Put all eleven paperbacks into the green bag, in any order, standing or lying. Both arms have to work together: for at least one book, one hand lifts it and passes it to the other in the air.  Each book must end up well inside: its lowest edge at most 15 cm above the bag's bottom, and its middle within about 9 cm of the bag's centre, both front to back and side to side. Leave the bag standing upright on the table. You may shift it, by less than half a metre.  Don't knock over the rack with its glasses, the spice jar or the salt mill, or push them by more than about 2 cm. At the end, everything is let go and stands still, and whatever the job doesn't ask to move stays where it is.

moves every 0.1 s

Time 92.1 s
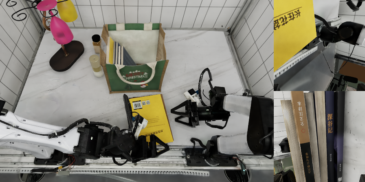C561 R537677320408538504538592493092 L518659279587549502549413499092

L508506506501502497500
L504507510501502499500
L501506515
L498508518
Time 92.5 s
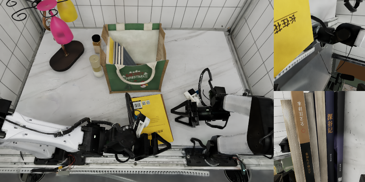C561 R537677320408538504538592493092 L520659281589546499546411500092

L496509520502501503500
L495511521503501504500
L494512521503500505500
L494513523503499505500
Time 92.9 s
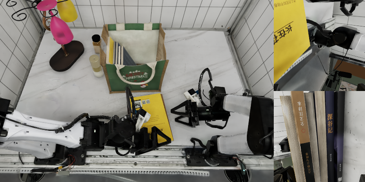C561 R537677320408538504538592493092 L520658285590544497544410501092

L493515523504497506500
L493516522504496507500
L492517517504496508500
L491517515504495509500
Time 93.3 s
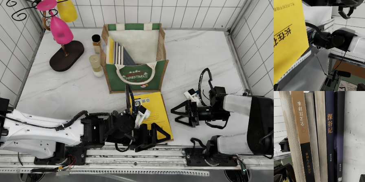C561 R537677320408538504538592493092 L520658287590543496543410501092

L489513512504495510500
L487509509503495511500
L485500505503496510500
L484492500503498508500
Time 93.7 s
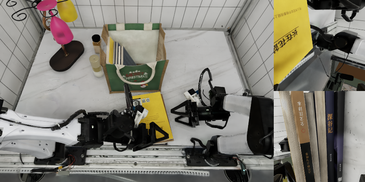C561 R537677320408538504538592493092 L517658288588548499548412501092

L478487500503503504500
L473481503502506499500
L467483508502508495500
L460493513501508495500
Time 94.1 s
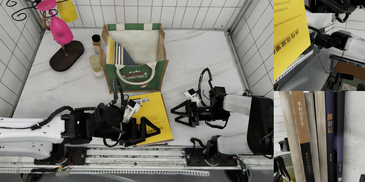C561 R537677320408538504538592493092 L511652290589546499546411500092

L463504509501509498500
L466504509501510498500
L467499510501510496500
L468498510501509495500
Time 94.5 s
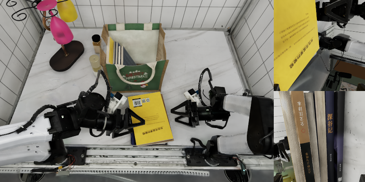C561 R537677320408538504538592493092 L499653298590543499543410499092

L471497513503506493500
L474496515505505491500
L479497515505504492500
L487502517507501490500
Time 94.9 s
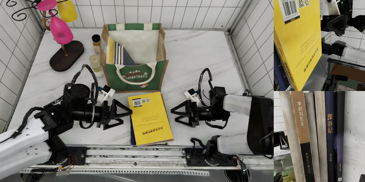C561 R537677320408538504538592493092 L489654308593537503538407500092

L496506518510499488500
L500516517510498488500
L502517517511498488500
L504504512510499489500
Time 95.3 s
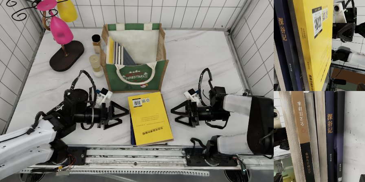C561 R537677320408538504538592493092 L487666312594534508534406501092

L503496508509500491500
L503491506507501492500
L501498504504500495500
L499507501500500498500
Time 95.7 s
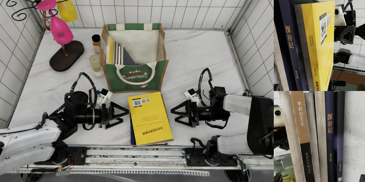C561 R537677320408538504538592493092 L487668313595531510531405499092

L499507500499501499500
L500502501
L500501502501501498500
L500501500500501498500
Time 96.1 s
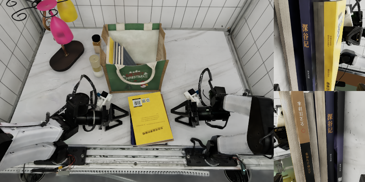C561 R537677320408538504538592493092 L486672313594533509533406502092

L500502500
L500502500500501499500
L500500500
L500496501
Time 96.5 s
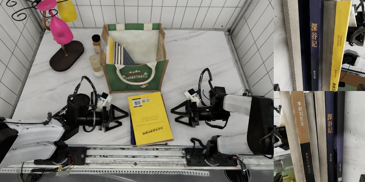C561 R537677320408538504538592493092 L486674313594534509534406503092

L500496501
L500496501
L501496500
L501496500
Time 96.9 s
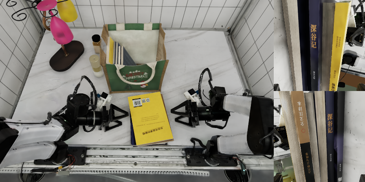C561 R537677320408538504538592493092 L486674313594534509533406503092

L501497499
L500497499
hold
hold
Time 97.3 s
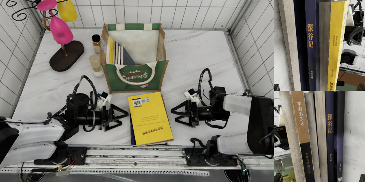C561 R537677320408538504538592493092 L486673313594532509532405502092

hold
hold
R493499507501502503500 L508497506502498499500
R485497514502503507500 L516494511503497498500
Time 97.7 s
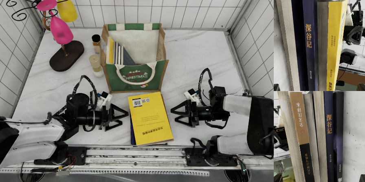C561 R537678320408538505538592492092 L487673313594532509532405502092

R480497513502503508500 L521496511502497498500
R480494512503503508500 L524494512501497498500
R481494509503502506500 L522491513502497498500
R480494504503501504500 L520491512502497498500
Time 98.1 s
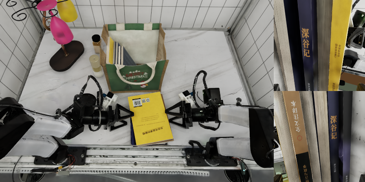C561 R531679320406534504533594491092 L492674314594533508533405502092

R486495501502500503500 L518491510502497497500
R493497500502500501500 L517492508502498497500
R499498504503501500500 L516489508503499496500
R500499504503501500500 L515485508505499494500
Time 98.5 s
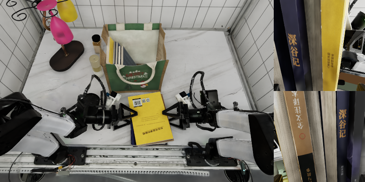C561 R528679318405532503532594490092 L495674314595532507532405501092

R500500503503500500500 L515484509505499494500
R500500503503500500500 L517482510506499493500
R500500503503500500500 L521482510505499494500
R499500503503500500500 L526483511505498494500
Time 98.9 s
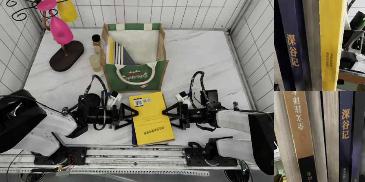C561 R528679318405532503532594490092 L496674314595530507530405500092

R499500503503500500500 L530483511504498495500
R500500503 L531484511504497495500
L530485511503497495500
L529488510503497495500
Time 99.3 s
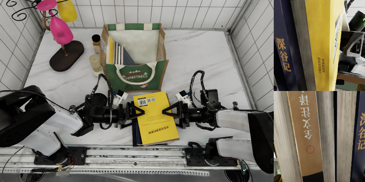C561 R528678319405532504531595493092 L503673315595529507529404499092

L527488509503498496500
L525488507503499496500
L519489506502499497500
R499497499 L515491505501500497500
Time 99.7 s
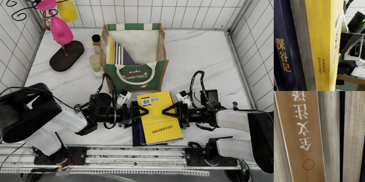C561 R528679319406533505533594492092 L506673316595529507529404499092

R499497499 L510495503500499499500
R499497499 L506498502499499501500
R499497499 L504500502498499502500
R499497499 L502500502498499502500
R499497499 L498500502498498502500
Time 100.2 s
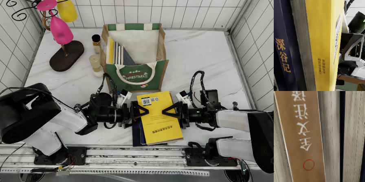C561 R528679319406533505533594492092 L506673316595530507530405499092

R499497499 L496500502498498502500
R499497499 L494500501498498503500
R499497499 L491500501498497502500
R499497499 L493501501498498502500
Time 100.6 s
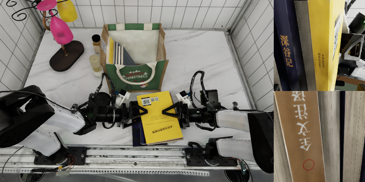C561 R528679319406533505533594492092 L505672316595531508531405500092

R499497499 L496502501
R499498499 L499503501
R499498499 L499503500
R499498499 L500502501
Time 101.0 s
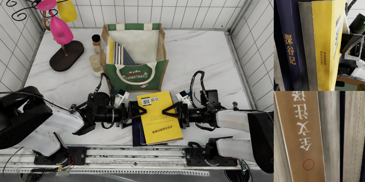C561 R528679319406533505533594492092 L504672316595532508532405501092

R499498499
R499498499
R499498499
R499498499
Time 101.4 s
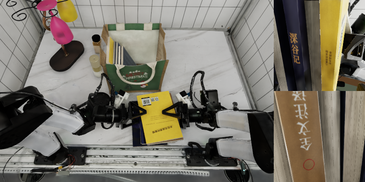C561 R528679319406533505533594493092 L504673316594533508533406502092

R499498499 L501498501
R500498499 L501498502
R500498499 L501497502
R500498500 L501497502
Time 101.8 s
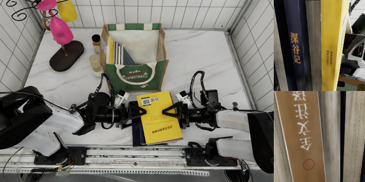C561 R528679319406533505532594493092 L504673316594533508533406502092

L501498501
L501498501
hold
hold
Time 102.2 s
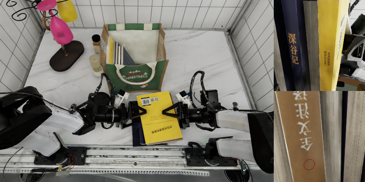C561 R528679319405532504532595493092 L504673316594533508533405502092

hold
hold
R499494501499500501500
R498488500498500503500
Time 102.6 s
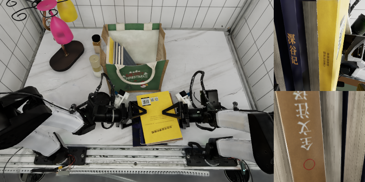C561 R528679319405532504532595493092 L504673316594533508532405502092

R497482500499499505500
R496479500500499506500
R495477501502498506500
R495477502503497506500
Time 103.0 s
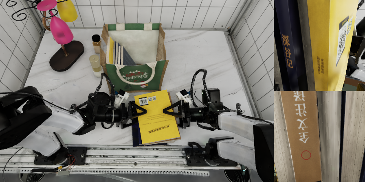C561 R527673318404527503527596493092 L504673316594533508532405502092

R496483503504498504500
R497489505504499502500
R497493505504499501488
R498494505504499501488
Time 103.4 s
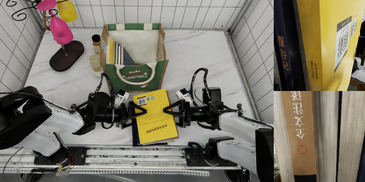C561 R527671318403525502524597494085 L504673316594533508532405502092

R498494505504499501492
R498494505504499501500
R498494505504499501500
R498495505504499501500
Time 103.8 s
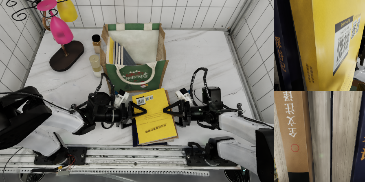C561 R527671318403524502524597494082 L504673316594533508532405502092

R499496504504500501467
R499497504504500500467
R500498504504501500476
R500498504504501500476
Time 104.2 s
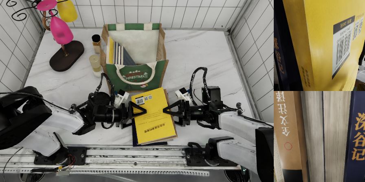C561 R526670318403524501524597493073 L504673316594533509533406502092

R500498503504500500476
R500490501505499503490 L486504495499501503500
R499482499505497506490 L473508490497502507500
R499478498505496508490 L466511487496503508500
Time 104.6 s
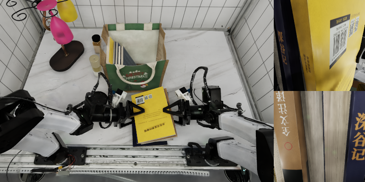C561 R526669319403524502524597495073 L501670316594532510532405501092

R498472495506494511490 L459514484495504509500
R498466492507492513490 L454522481493504512500
R498467491506491513490 L462524481492504511500
R498466486504489514490 L462520479492505510500
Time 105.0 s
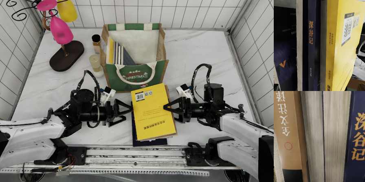C561 R526666320402521504521598499073 L491668317593534513534406500092

R499465483501488514490 L459520477491506509500
R500470485501490512490 L466520478492505508500
R497464479500491509490 L466515476493506506500
R494459474498492507490 L465515475492506506500
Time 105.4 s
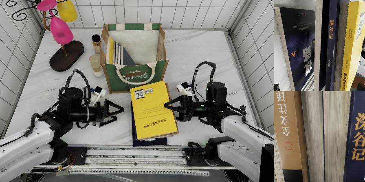C561 R525660320401516503516599499073 L481666315593535513536407497092

R491450471499495505490 L460507482493503504500
R488446473499498503490 L463494485496502501500
R490447485499505503490 L474487487495503499500
R493446500500513502490 L482486488494504498500
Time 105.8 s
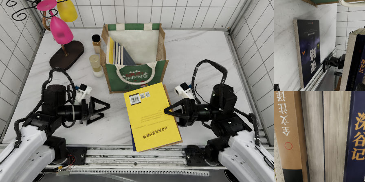C561 R521644308401511494510599503073 L468662318590537521539408498092

R496446513503520503490 L488486488494504497500
R498459520503521502490 L494492488494504497500
R500456521505522504490 L496490490494503496500
R502450522507523507490 L497488493494502495500
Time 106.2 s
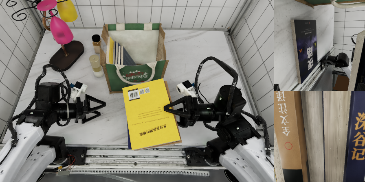C561 R520636307401511501511599499073 L465658318591536521537407498092

R502438521511525509490 L496481499495500495500
R504438520514522510490 L498484498495500495500
R506421518517524514490 L498480499495500494500
R509407517518527518490 L497475501494499493500
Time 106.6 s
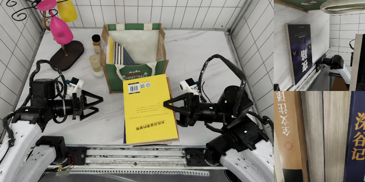C561 R518629307401510510510599496073 L464652320591533524535406498092

R509416517518525517490 L497478501494499494500
R512426517519522517490 L499487497494501495500
R516417518518524521490 L499486497492501494500
R515426520517524520490 L499491496492501494500
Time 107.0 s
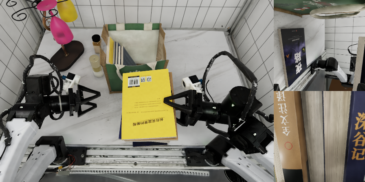C561 R517622306401508515508600498073 L463647321591531526533406497092

R515427519517522519490 L500491497493501495500
R517430517519519519490 L501497494493501496500
R519410515520522524490 L499487498493500495500
R518410514520521524490 L499487498494500495500
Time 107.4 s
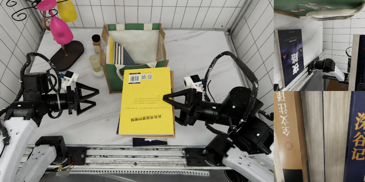C561 R517620307403510521509599495073 L462643323592530527531405498092

R519410512521519524490 L500489498495501495500
R521415513521518525490 L501498495493502495500
R521422514520517524490 L501501494492502496500
R521425514520517523490 L501502495493502496500
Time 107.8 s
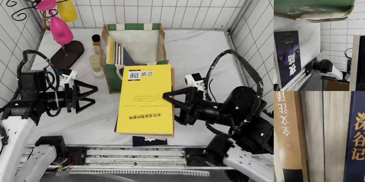C561 R516617307403508524508600496073 L462641323592528527530405498092

R521425513520516523490 L501501495493501497500
R520426511520515523490 L501501496495501497500
R520412510519517527490 L499486501497499496500
R517422509517515525490 L498486502498499497500
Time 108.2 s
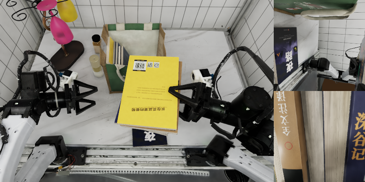C561 R519608309405501531501600501073 L462639322593527526527404502092

R515416510514517527490 L496474507500498496500
R514417512510518528490 L495468508500497495500
R513417517506521530490 L494461511500496494500
R515429519506520527490 L497472507500498496500
